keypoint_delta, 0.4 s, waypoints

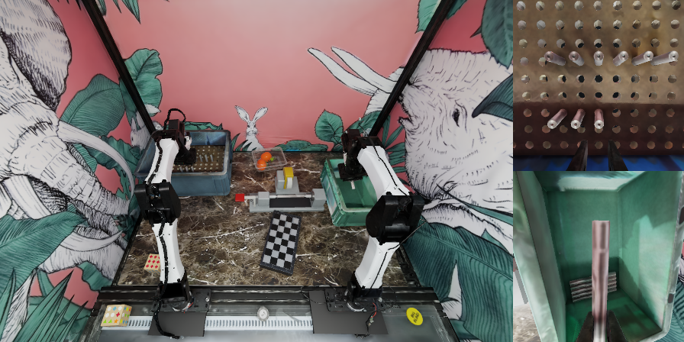R 396 686 525, 30 94 16, 95 -30 -6, 11. L -307 710 637, -1 94 35, 100 0 2, 19. Camera 879, 0 77 64, 100 0 0

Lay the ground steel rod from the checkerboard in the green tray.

R543522540534491490512493495 L500500500505500500496500500
